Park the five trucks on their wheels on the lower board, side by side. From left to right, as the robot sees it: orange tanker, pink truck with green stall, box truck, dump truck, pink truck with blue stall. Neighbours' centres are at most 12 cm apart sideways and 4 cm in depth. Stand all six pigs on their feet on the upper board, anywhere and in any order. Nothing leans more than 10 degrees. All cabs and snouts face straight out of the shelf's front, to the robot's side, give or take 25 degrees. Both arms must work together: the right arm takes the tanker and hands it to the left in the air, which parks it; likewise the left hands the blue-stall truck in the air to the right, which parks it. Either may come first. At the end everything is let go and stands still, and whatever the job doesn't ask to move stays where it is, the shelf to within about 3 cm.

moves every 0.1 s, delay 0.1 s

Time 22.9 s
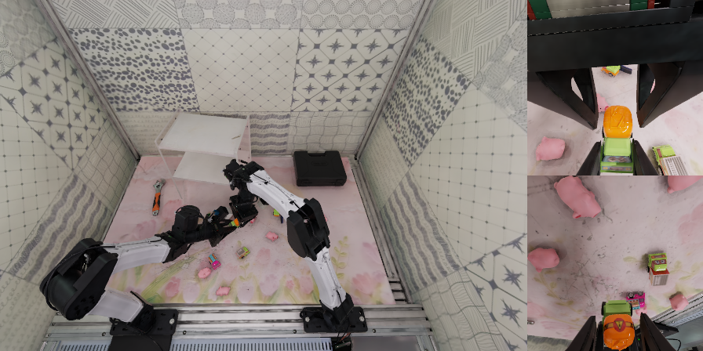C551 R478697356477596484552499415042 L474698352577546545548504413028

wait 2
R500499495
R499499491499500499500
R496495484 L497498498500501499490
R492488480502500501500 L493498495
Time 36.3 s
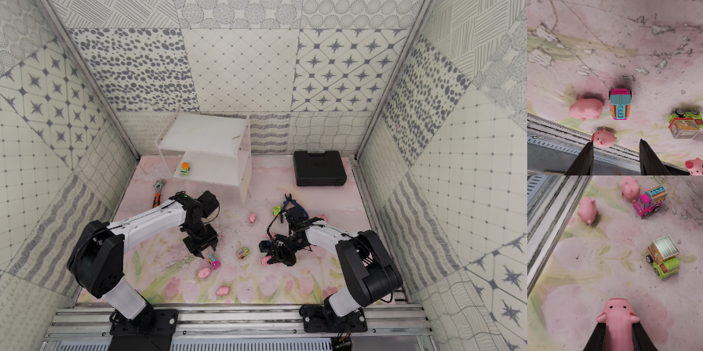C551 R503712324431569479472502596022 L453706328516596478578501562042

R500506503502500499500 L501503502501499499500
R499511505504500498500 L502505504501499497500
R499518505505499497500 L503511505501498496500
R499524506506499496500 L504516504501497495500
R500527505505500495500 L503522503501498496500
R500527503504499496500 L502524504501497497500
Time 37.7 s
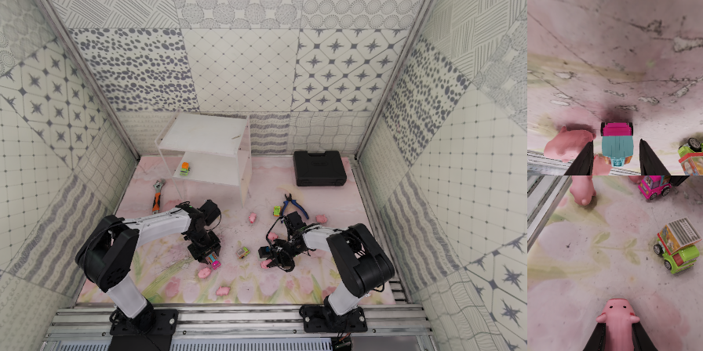C551 R503720324432571481471498596023 L455719328520596479577498563042

R502505502499501498525 L498504499
R502505502499501498522 L498502500
R501505501499501498512 L499501500500500500500
R501505501 L499501501
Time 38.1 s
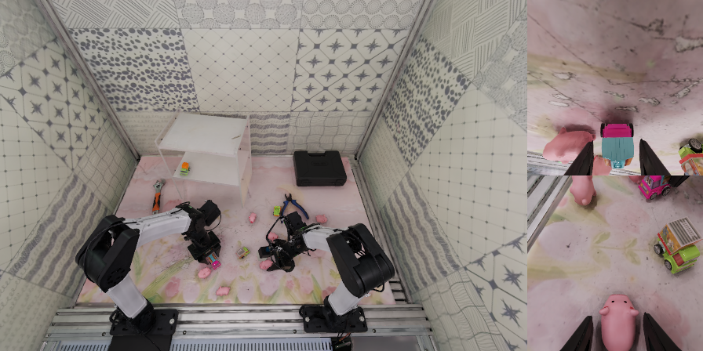C551 R503720324432571481471498596047 L455719328520596479577498563042

R503501501 L499500501500500500487
R505497503 L499500501500500500487
R508487503499501499500 L500499501500500500479
R511478505499501499500 L500499501500500500485
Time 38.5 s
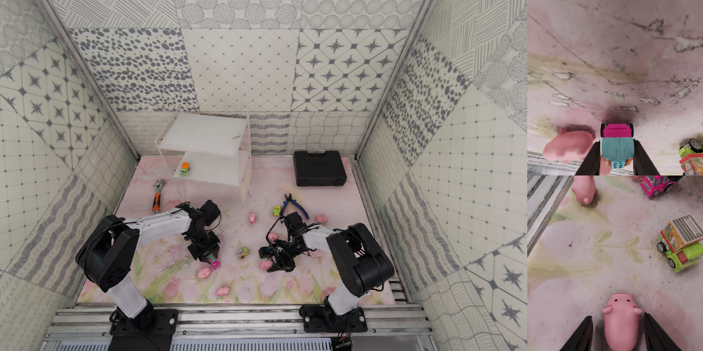C551 R504721323433571479472501596048 L455719328520596479577498563027

R515465503499500500500 L500499502500500500492
R517457499498499500500 L500499502500500500493
R518454497499499495500 L499495501500500500493
R517455495500499489500 L499491501500500500493
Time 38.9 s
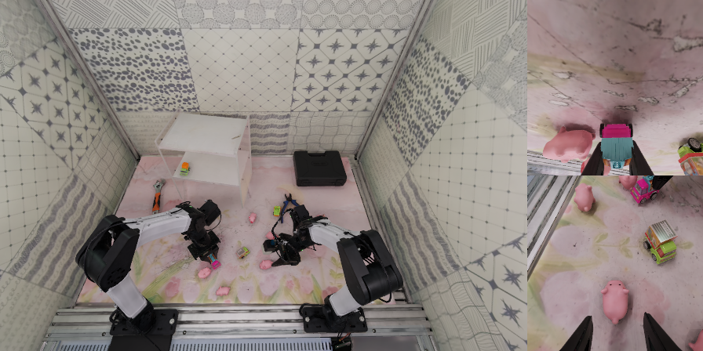C551 R508711326432571481474501597048 L455719328520596479577498563023

R496464507510505485500 L499481500
R477474520520512483500 L498472499
R461489516520519490500 L494459497499497501490
R455496518518525498500 L490449495498495502490
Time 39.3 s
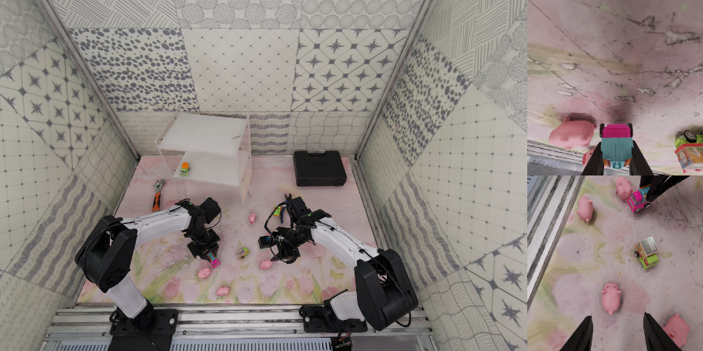C551 R505700326440579489474493596048 L455715328519596478577499564023

R456502517514530507500 L485446498498482502490
R454501515511531513500 L480448501498469502490
R452494515509531519500 L480462502499468501490
R449486516508531524500 L485473503501473499490
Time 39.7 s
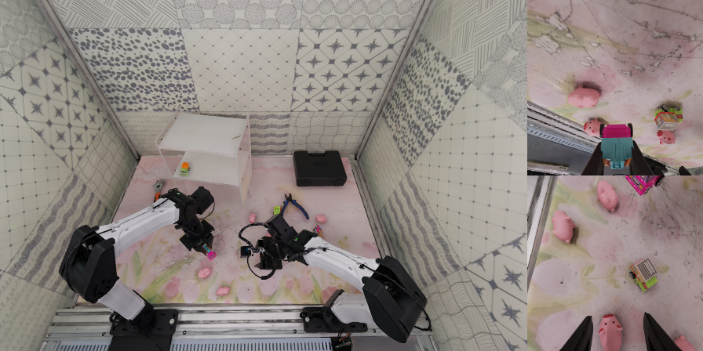C551 R492705322440580507491485598048 L452699330522596482565499576023

R445476517506531530500 L492486502502483499490
R443471518505531534500 L496493502502490499490
R443466518503531536500 L498497500501495499490
R445461517502530538500 L498500500
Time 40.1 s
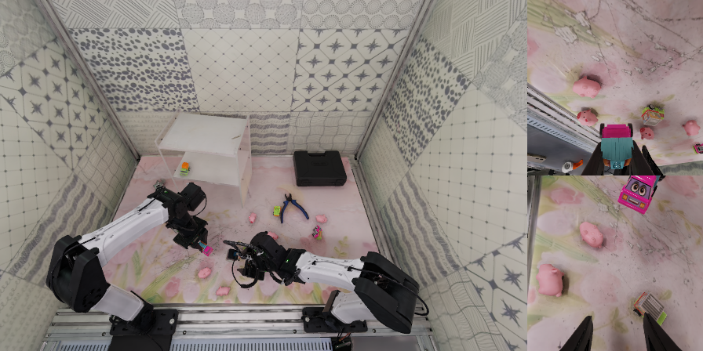C551 R478706320430568522515485598048 L450695331525596487552499586023

R452457518501528536500 L498501500
R459457518501525534500 L498501500501499500490
R472461518502520528500
R479465516502516523500
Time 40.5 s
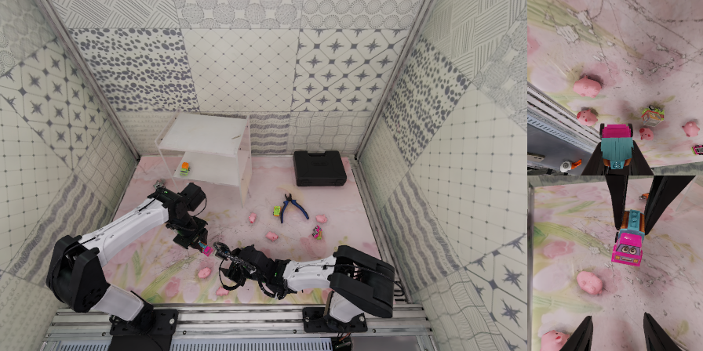C551 R465703320422551535537493593048 L450695331525596486551499586023

R487468515503512518500
R490472512503509514500
R493476510504507510500
R494479508504506509500
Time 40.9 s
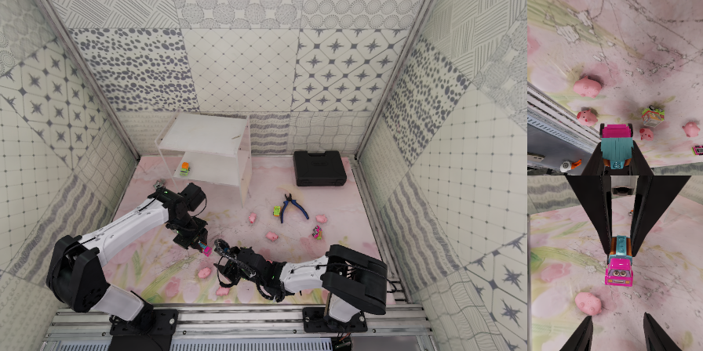C551 R462699322420544541544498590048 L450695330525596486550499586023

R494480508504505508500
R494480508504505508500
R494483507503504507500
R495486505503502506500
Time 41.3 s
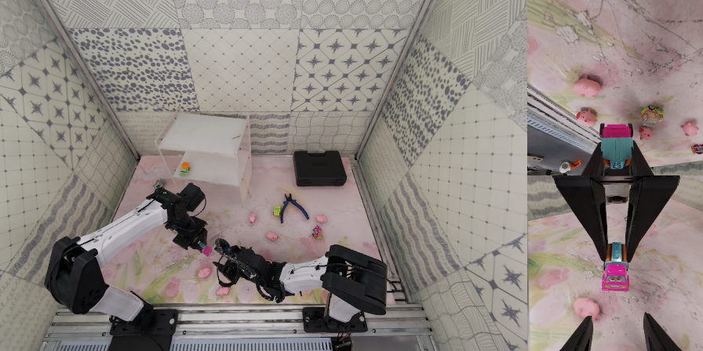C551 R461697323420541544547498588048 L450695331525596487550498586023

R496490503502501504500
R497494502
R498498500
hold
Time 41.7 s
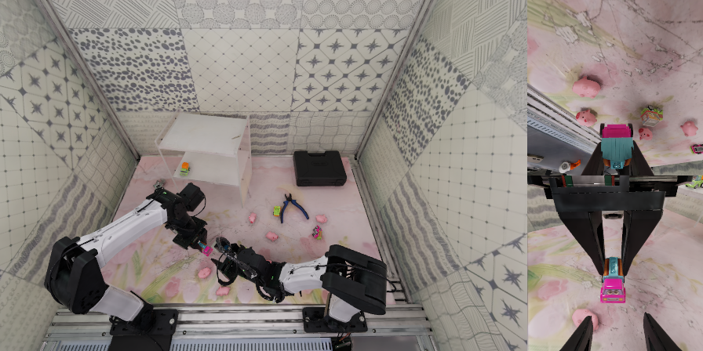C551 R460694324419536546549499587048 L450695331525596488550498587023

R500502499
R501503499
R501503499
R501502499
R501502499
R501502499
R501502499
R501502499
R501502499
R501502499
R501502499
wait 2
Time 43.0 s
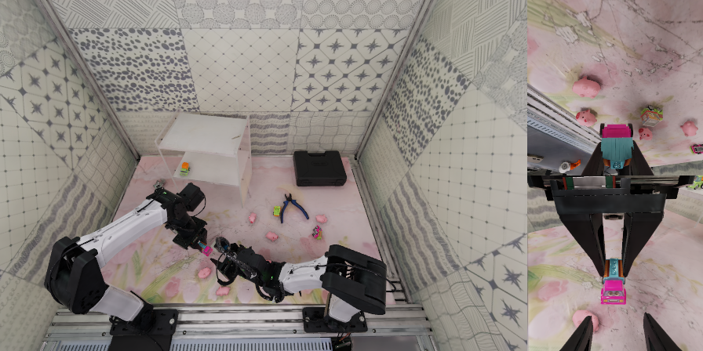C551 R460694324419536546549499587048 L450695331525596488550498587023

hold
R495502502
R489504505499500501500
R482505508
R476502511499499503500
R477496511499499505500
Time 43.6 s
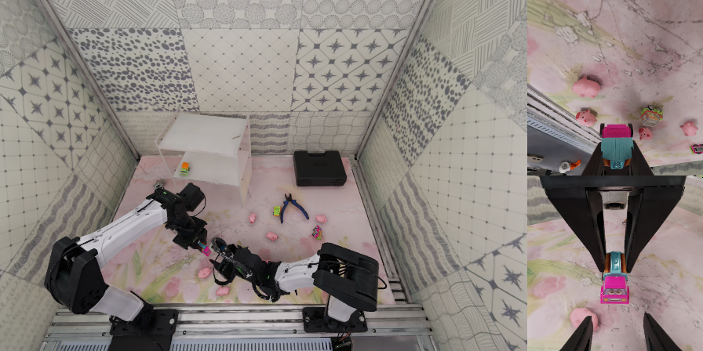C551 R458698325420539545548498588048 L450695331525596488550498587023

R481493510500500506500
R488491507500500505500
R493491506500501504500
R495491506500501504495
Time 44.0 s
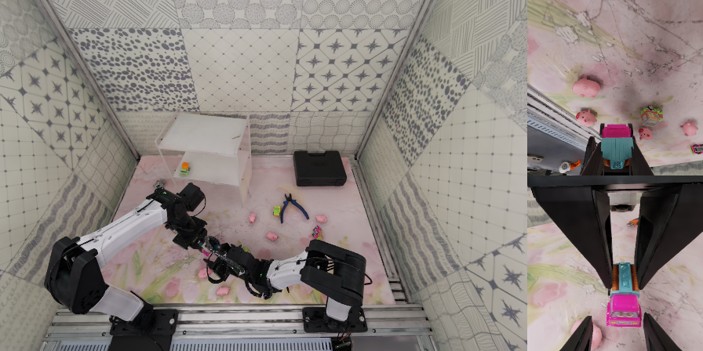C551 R453699326419539543547499588048 L450695331525596488550498587023

R496492506500501504495
R496493505500501504500
R497493505500501504500
R497494505500501503500
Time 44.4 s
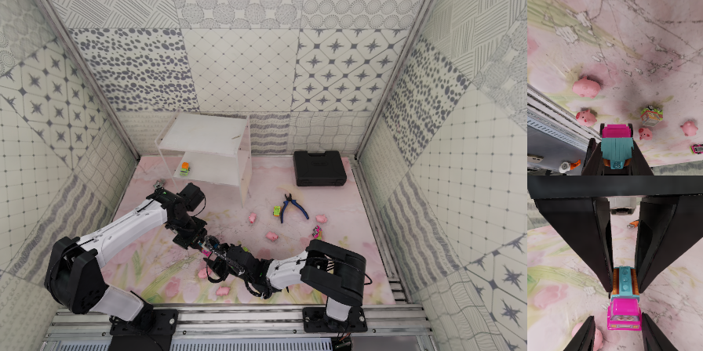C551 R452698326418538543547500588044 L450695331525596488550498587023

R498496504
R498498502
hold
hold
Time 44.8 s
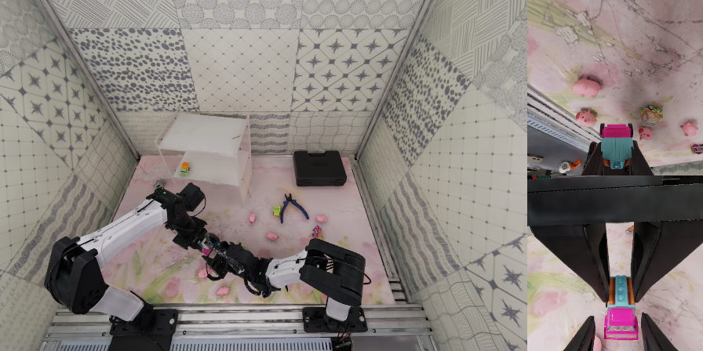C551 R452696327418536544548501588044 L450695331525596488550498587023

hold
hold
R501500500500500500489
R500500500500500500489
R500500500500500500480
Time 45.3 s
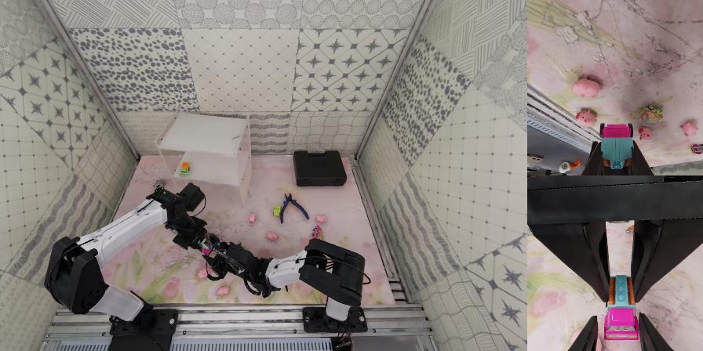C551 R452697327418536544548501588036 L450695331525596487550498587023

R500500500500500500485
R500500499500500500490
R500500499500500500491
R500500499500500500491
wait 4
L500500500500501499520
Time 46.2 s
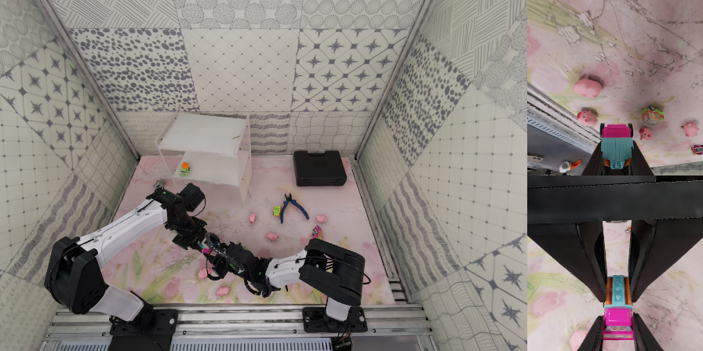C551 R452697327418536544548501588028 L449695330525596487550499587023

R501501500 L500500499500500500520
L500500499500500500514
L499500498
L499500497
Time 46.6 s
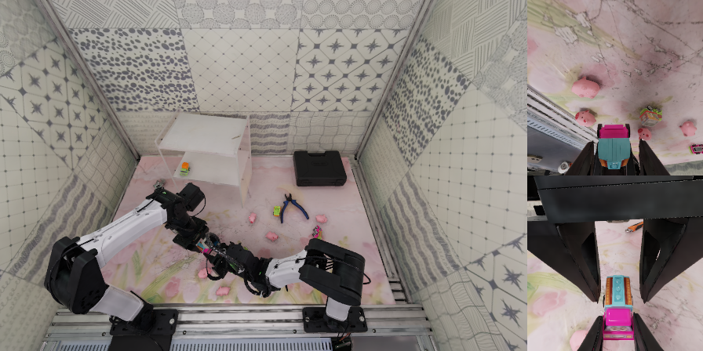C551 R452697327418536544548501588028 L450695331526596488550498587041

L499500497
L498497496498501501500
L497494496
R503502498 L494486495497502501500
R505502497499500499490 L491477495497502501500
R512503493499500497490 L482474494500512503500
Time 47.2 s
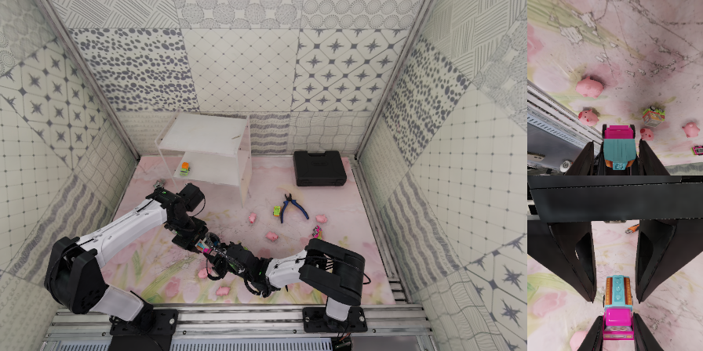C551 R452697327418536544548501588028 L449694330525596486550500587041

R518501490499500496490 L473476490502521505500
R531497505499508494490 L479496485509537503500
R539493522500517493490 L489512483515549501500
R545485548500528492490 L504524479519553498500
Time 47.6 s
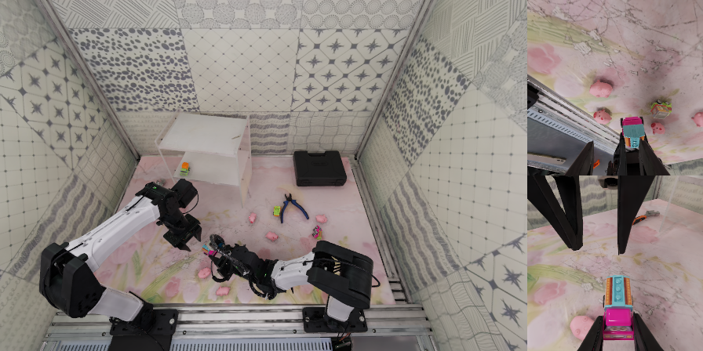C551 R457697326420538546550501587028 L443689328521597487566496575041

R549481567500536491490 L517527482521553495500
R548469574500539493490 L528525487524551492506
R543456571501539498490 L533523491525548490506
R534444562501536503490 L539522494526546488505
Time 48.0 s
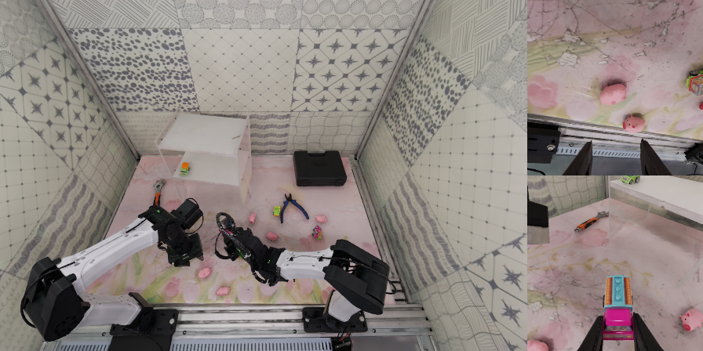C551 R468689346440541569575498567028 L447699318519598492594484531045

R526438556501534507490 L543521496527545487500
R511433547501531512490 L548518499528543486500
R499433541500529515490 L553515500529542485500
R487459534497529511490 L559508505531540483500
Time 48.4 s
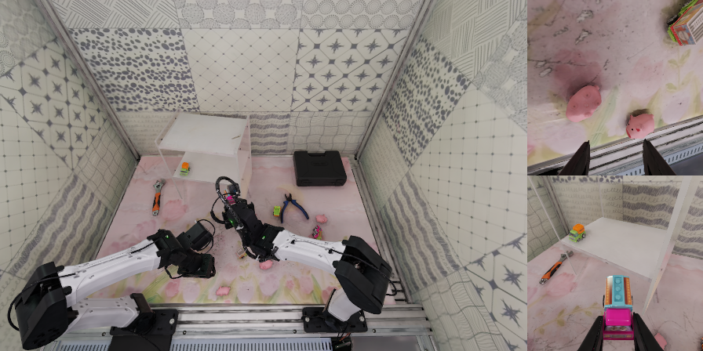C551 R471666364459531586591508540028 L456708311527596501595473482048

R481481530494530508490 L565504508534539481500
R487519524493532497490 L570499514536536480500
R495546517492532488490 L573497517537534480500
R510557510494529482490 L574491524538529480500
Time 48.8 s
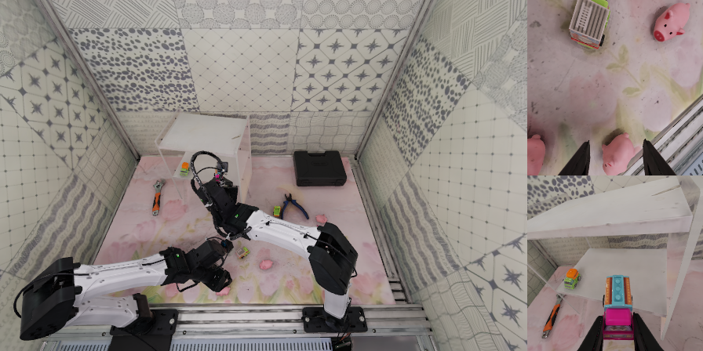C551 R461658376480530593597520514028 L471713309543590512575472440048

R520552506496526479490 L575486528539526480500
R523531501499519483490 L568484531536520481500
R518512499501514487490 L560483532533516483500
R513499497502509492490 L547481528527510486500
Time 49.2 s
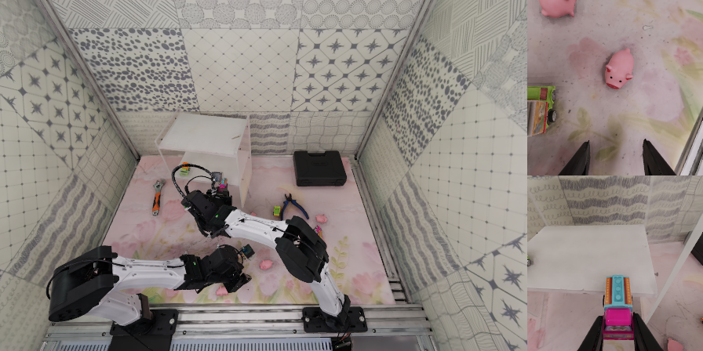C551 R463675379505537593600504493028 L488716314558578524554486417048

R509495497502506494490 L539479524522507488500
R507496497502504495490 L530478517516505490500
R505498496501503495490 L524480512511503491500
R505498496501503495490 L519483508508502493500
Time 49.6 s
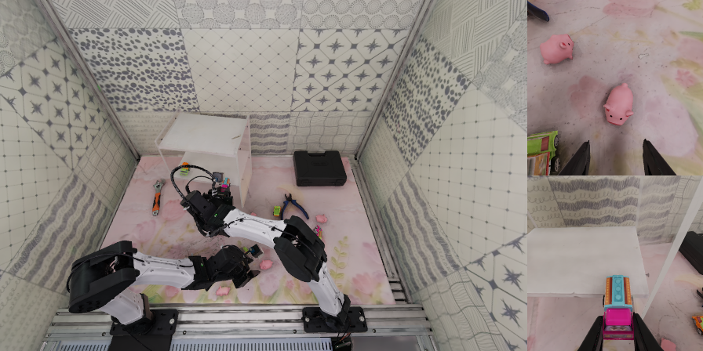C551 R464675380510536593599502489028 L494716320564570532547497412048

R504498496501503495490 L516486506506502494500
R503498497501502496490 L515488505505502495500
R502499499500502497490 L514488505504502495500
R502500500 L512490504503501495500
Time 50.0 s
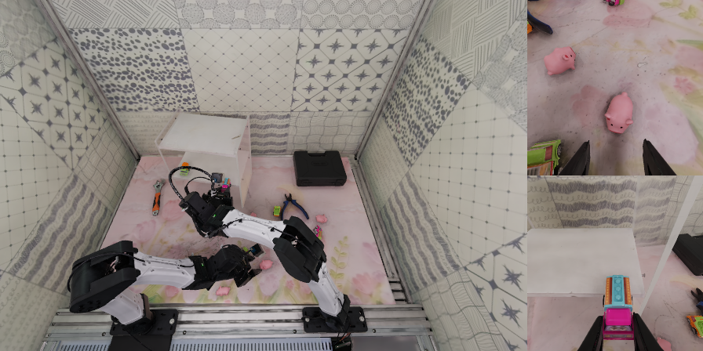C551 R465674379513535593599500487028 L496714321566568533546499411048

L508492502502501496500
L504497501
hold
hold
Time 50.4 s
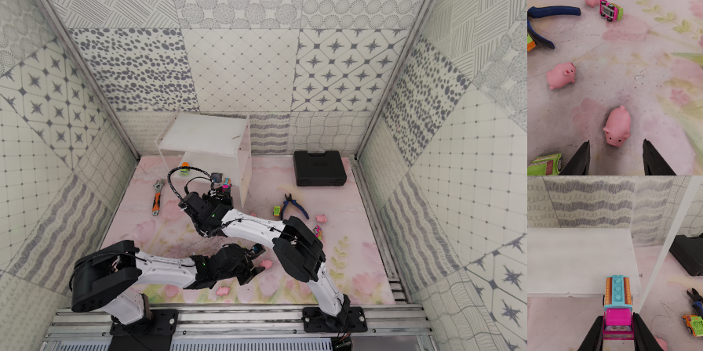C551 R465674379514535593599498486028 L499712322569564535545499411048

hold
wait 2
R501501510500499501490 L507502503501498498500
R502501519499498503490 L514504506502497496500
R502501529500498503490 L520512510502496494500
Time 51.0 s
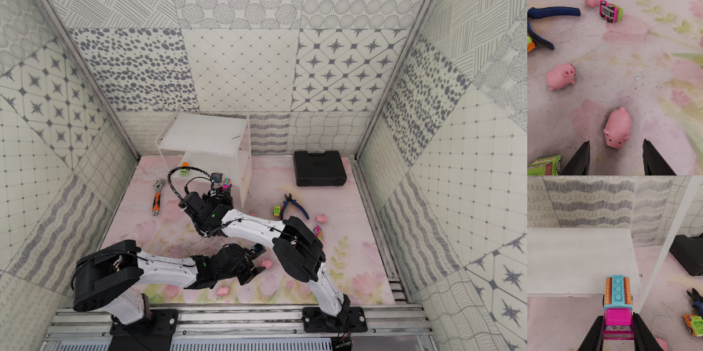C551 R465674379514535593599498486028 L500713322569564535545500411048

R502501535500497503490 L524517511503495493500
R501502538500497503490 L518520509501496495500
R500502537500496504490 L513519506500497497500
R498504533500496504490 L506509504500497498500
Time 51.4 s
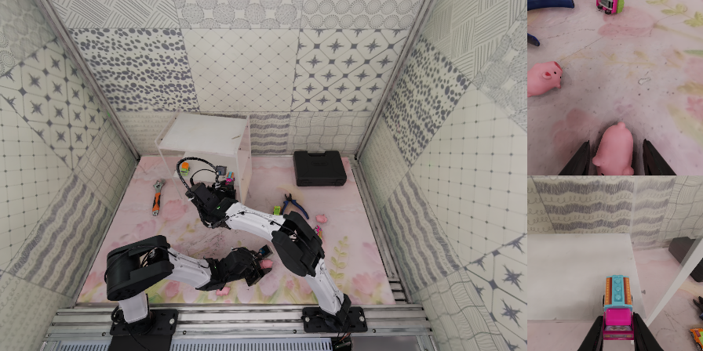C551 R468676389515535593599500484028 L505721324569563537546501411048

R498507530500496503490 L502504503499497499500
R498508523500496502490
R497508516500497501490 L499500500
R497504510500497501490 L498501500499498500500
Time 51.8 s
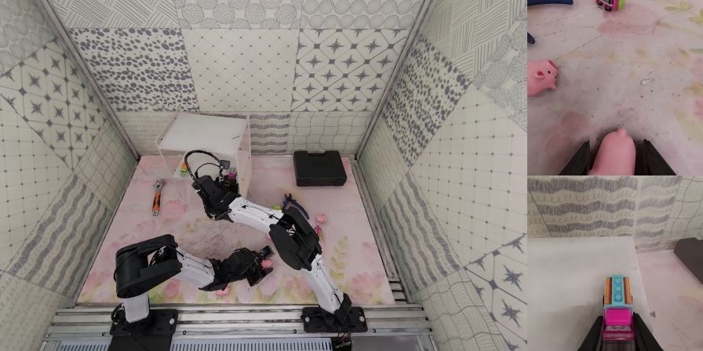C551 R469679397514535592599500485028 L506723324569562537547501412048

R497501506500497501490 L497501500
R497500504 L497501500499499501487
R497500503 L497502500499499501487
R497500501500498501509 L497501500499499501476
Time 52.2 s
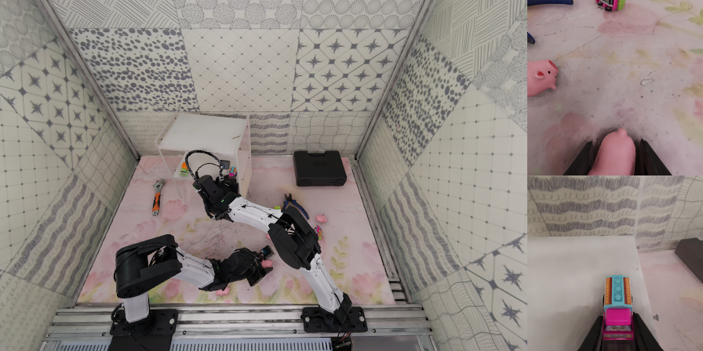C551 R469680397514535593599500485028 L506723324569562537547501412040

R496500500 L497501499499499501483
R496500500500498501514 L497501499499499501491
R498500500500499501511 L497501499
R499500501500499501506 L497501499
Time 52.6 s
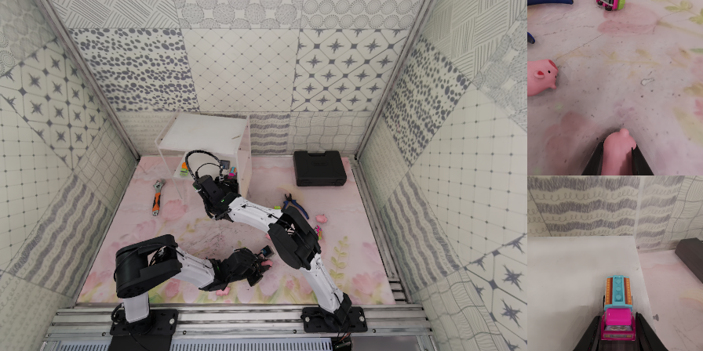C551 R469680397514535593599500485036 L506723324569562537547501412023

R499500501 L498500500
R498500496 L498500500500500500507
R497500492500499500500
R497498481500500499500
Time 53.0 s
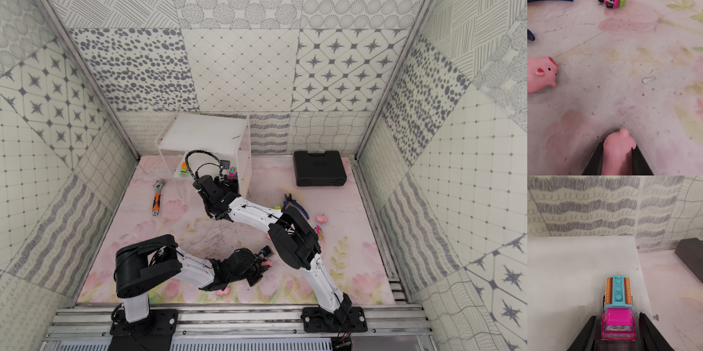C551 R468680397514535593599500485040 L506724324568563537548500412023

R498497471500501498500
R499495460
R502488454500501498500
R503491446489492493500 L498496499500500501500
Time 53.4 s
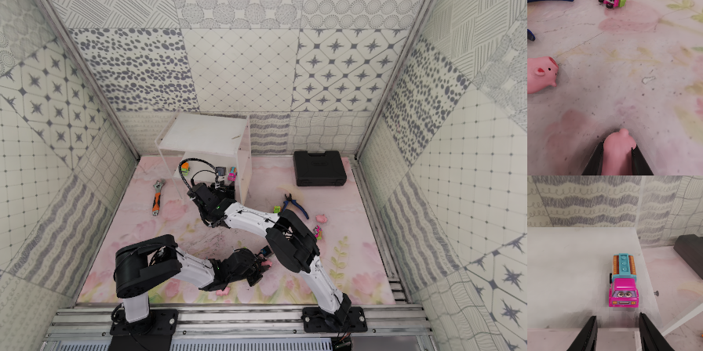C551 R466681389515535592599498485040 L506724324568563537548500412023

R504494443479483488500 L498493498
R513496454471475485500 L498484499
R519499464466470484500 L498478499499500502500
R522505475466465483500 L497468495498501503500
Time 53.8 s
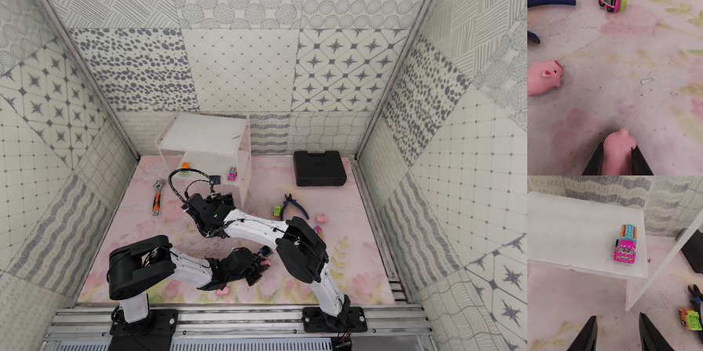C551 R465679374505549587599487502040 L505720324568563537548500412023

R522509482467463484500 L497459491498503505500
R522514487470459485500 L492449488498504505500
R519514487472456487500 L485445485497505507500
R517513486475452490504 L472444491497502508500
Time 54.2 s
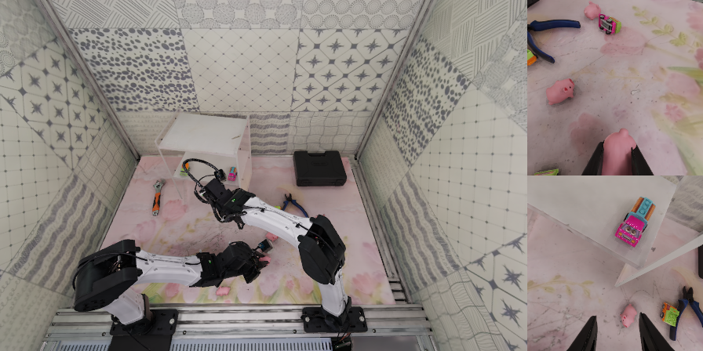C551 R473681373491573568591478536040 L504705322568564536546500411023

R515512485478450493500 L463444498497499509500
R513512482481446497505 L456445510498494507500
R511512478483444501500 L451445521498490506500
R509513473486442505500 L448447530499486504500
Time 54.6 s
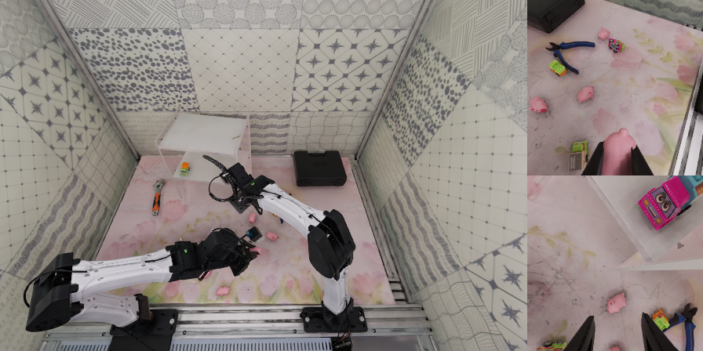C551 R480687373475587543566482573045 L494682323567564539550500413023

R507513469488441509500 L448447534500484502500
R504516464490440513500 L447448536501482501500
R502518461490441517500 L446449538502480500500
R501525455490442521500 L445449539503477500500
